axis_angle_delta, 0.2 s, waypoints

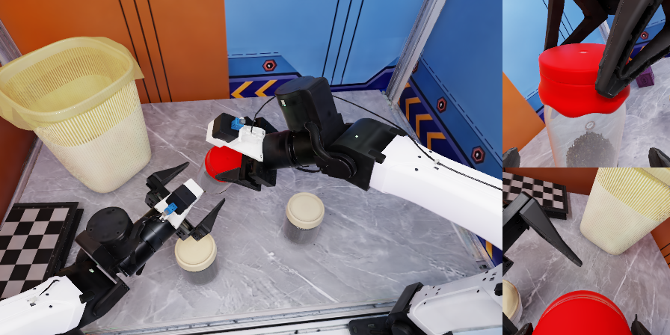R 264 16 280, 34 81 -48, 92 -19 33, 66. L 250 65 224, 71 -70 2, -62 -64 -45, 93. Camera -108 13 714, 62 -7 -78, -11 -99 1

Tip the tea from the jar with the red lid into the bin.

right position: 0.0 0.0 -0.2; rotation: -0.57 0.68 -0.46 0.7; gripper: 2.6
left position: 0.6 -0.1 -0.1; rotation: 0.06 0.00 1.00 0.4
